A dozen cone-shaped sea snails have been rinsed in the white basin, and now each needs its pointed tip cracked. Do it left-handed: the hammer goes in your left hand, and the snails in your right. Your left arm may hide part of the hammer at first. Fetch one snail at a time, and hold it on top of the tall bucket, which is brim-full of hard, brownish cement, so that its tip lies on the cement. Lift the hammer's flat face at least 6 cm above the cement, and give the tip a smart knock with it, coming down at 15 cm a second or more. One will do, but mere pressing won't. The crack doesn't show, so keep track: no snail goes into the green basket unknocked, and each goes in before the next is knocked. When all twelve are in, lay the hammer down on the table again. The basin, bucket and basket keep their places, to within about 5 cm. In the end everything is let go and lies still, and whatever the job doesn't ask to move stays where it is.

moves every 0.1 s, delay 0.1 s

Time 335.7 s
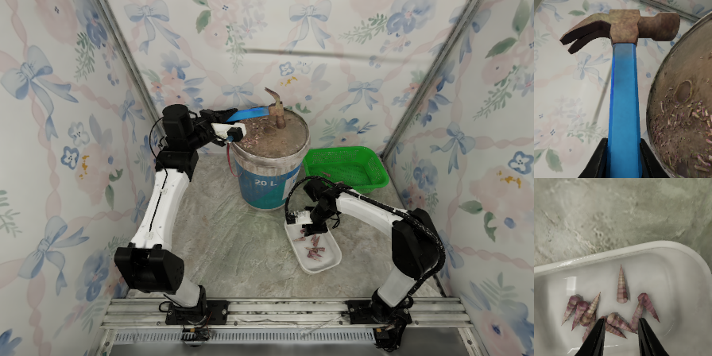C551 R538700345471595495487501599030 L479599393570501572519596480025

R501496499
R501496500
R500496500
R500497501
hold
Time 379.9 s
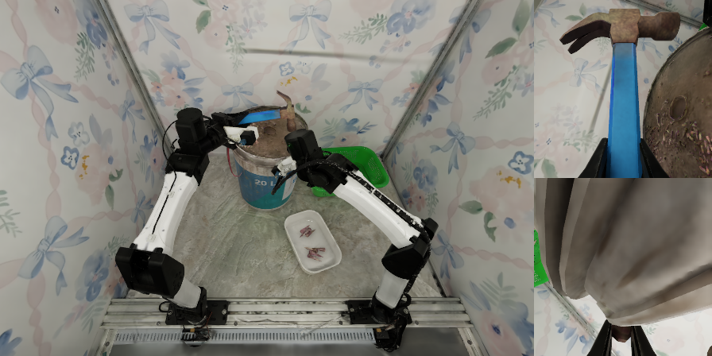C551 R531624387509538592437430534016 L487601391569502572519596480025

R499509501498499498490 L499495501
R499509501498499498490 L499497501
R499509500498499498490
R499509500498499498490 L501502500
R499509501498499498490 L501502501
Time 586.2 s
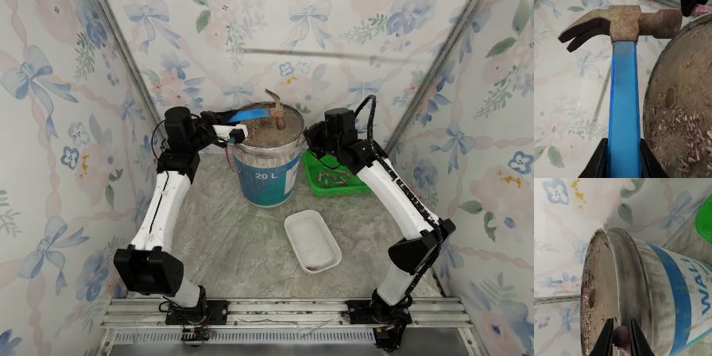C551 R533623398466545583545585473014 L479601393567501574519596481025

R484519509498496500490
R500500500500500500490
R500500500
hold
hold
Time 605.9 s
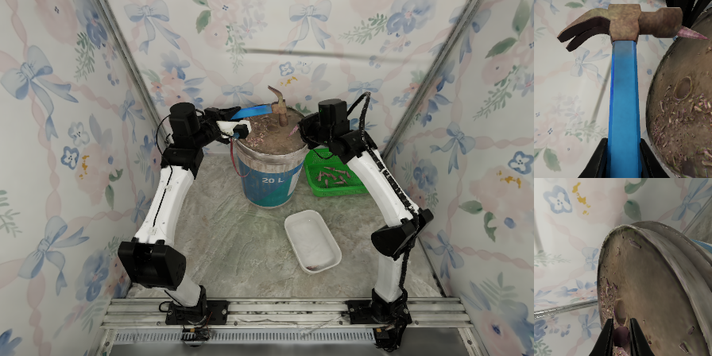C551 R529618405463542583531590469014 L481600396567502575519596480025

R538478474500499487490 L500499499
R542489476499499484490
R544500481498498481490
R544511486496498480490
R542524495495498479490
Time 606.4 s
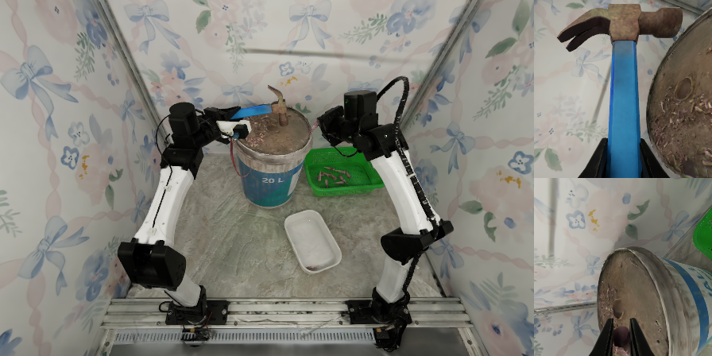C551 R548608397472544585545584471014 L481600396567502575519596480025

R538533501493498479490
R535537504493497479490
R531536509494496481490
R529535511494495482490
R527532513496494483490
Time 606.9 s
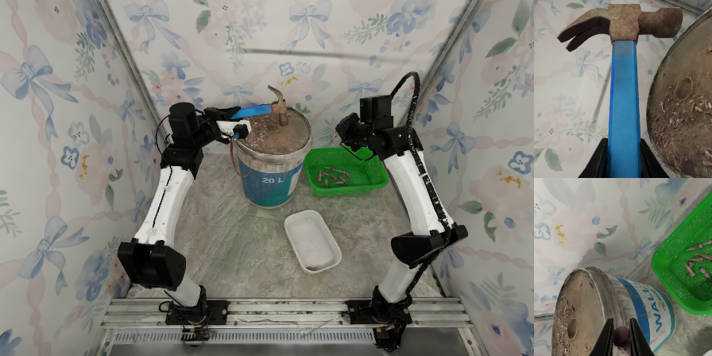C551 R564620399485556581564568465014 L481600396567502575519596480025

R524532516496493483490
R521536518496492483490
R519534521496492484490
R517539525495491485490
R517543528494491485490
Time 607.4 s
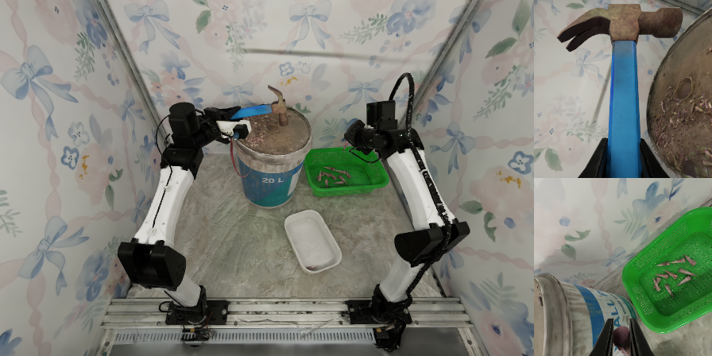C551 R575629403493562578578553465014 L481600396567502575519596480025

R516549529493491485490
R515553529492490485490
R514552528492489486490
R514550528492489487490
R513551527492488487490
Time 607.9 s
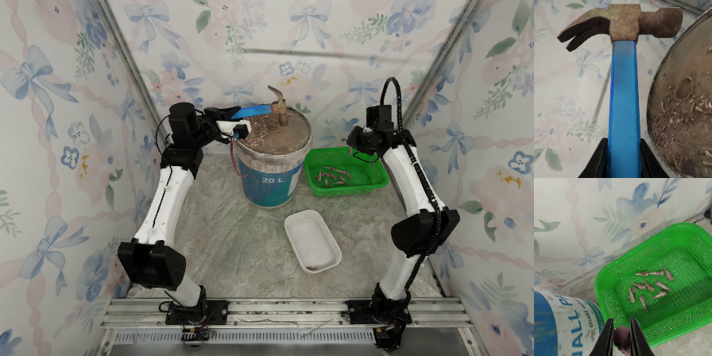C551 R585644412500569572590532470014 L481600396567502575519596480025

R513551527492488487490
R512550526492487488490
R512549525492487488490
R512547525493487489490
R512544524494487489490
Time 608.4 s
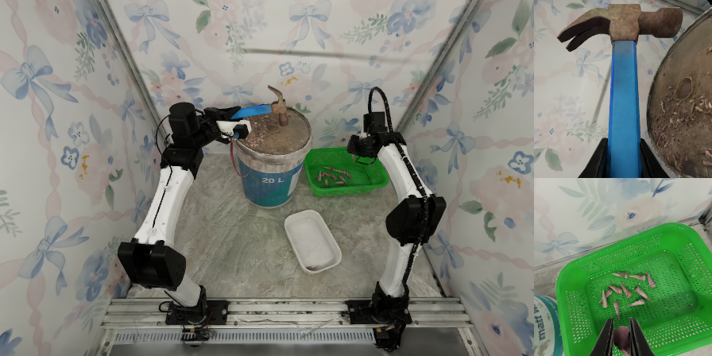C551 R592662420503577564597513479014 L481600396567502575519596480025

R512544523494486490490
R512546522493486490490
R512548521493486490490
R511551518493485491490
R511553516492485491490
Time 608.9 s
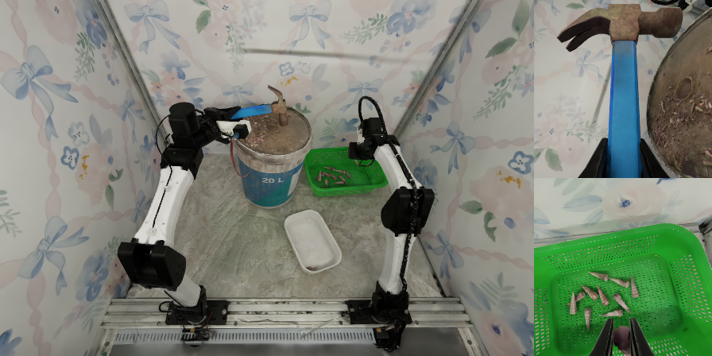C551 R599677426506581558600497493014 L481600396567502575519596480025

R511552515492485492490
R510553514492485492490
R509555511492484493490
R508554509492484493490
R504541507494488496490
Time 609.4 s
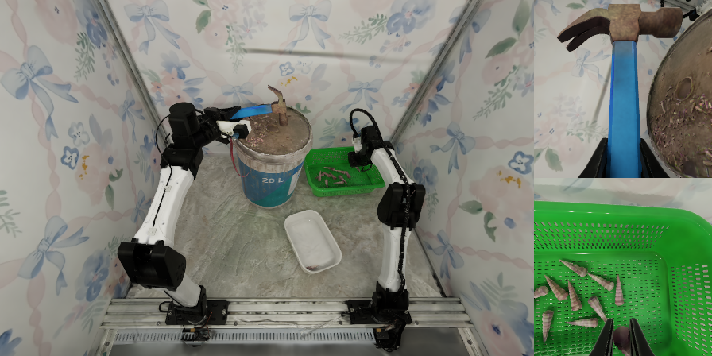C551 R605693429507586551598485510014 L481600396567502575519596480025

R502537506496491498490
R500534505498494500490
R499534504498496501490
R499540501497497502490
R499540499496498502490
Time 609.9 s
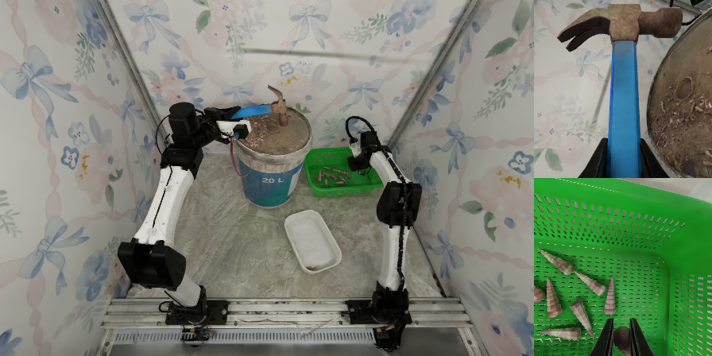C551 R608700431508586551597481517014 L481600396567502575519596480025

R498539499496498502490
R498537499496498503490
R498535499496499503490
R497533498495499503490
R496534497495499503490
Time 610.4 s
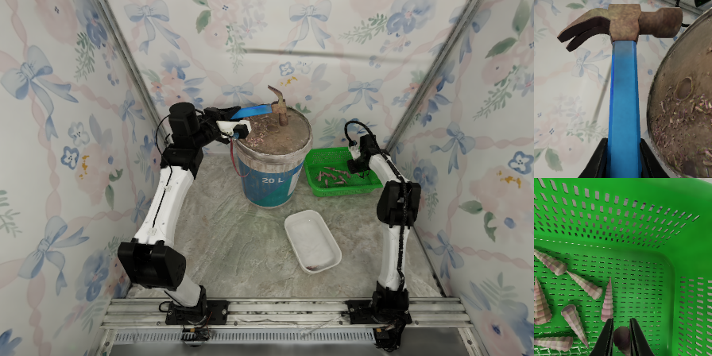C551 R608704431508586551596480518014 L481600396567502575519596480025

R496535496495499503490
R496534496495499503490
R496532496495500503490
R496529496495500503490
R496528495495500504490
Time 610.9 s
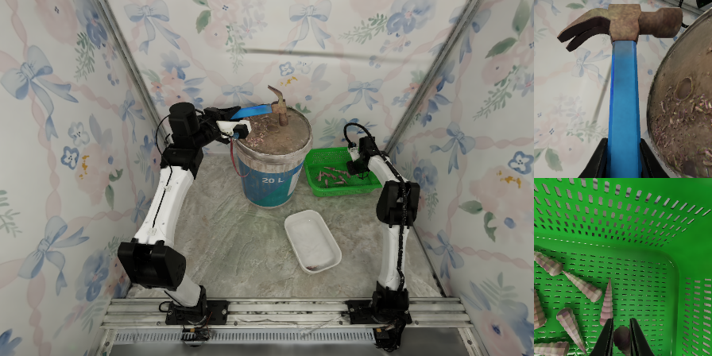C551 R609706432508586551596480519014 L481600396567502575519596480025

R496528495495500504490
R496528495495500504490
R496525495495500503490
R497517496496500502490
R498505498
